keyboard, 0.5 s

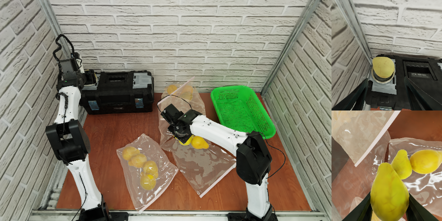R 67 769 486, 0 91 42, 75 28 -60, 55. L -408 618 735, -14 49 86, 99 -2 17, 74. Camera 887, 0 77 63, 100 0 0

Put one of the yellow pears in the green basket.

R> d51 r17 w23 q3 l3 x11 L> d24 r10 s30 e10 x20
